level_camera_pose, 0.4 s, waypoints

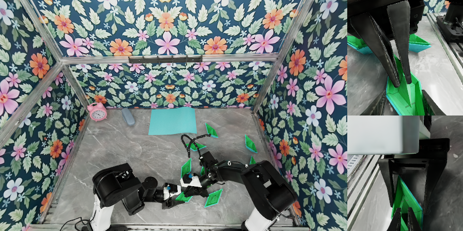R 34 855 248, -77 55 -32, -24 21 95, 9. L 10 879 243, 94 34 5, 5 0 -100, 49. Camera 910, -2 76 65, 100 3 0
R508714312423555468476521595009 L503720311594534505505500400049

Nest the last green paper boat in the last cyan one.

R509714312422553467475522594008 L503720311594534505505500400047
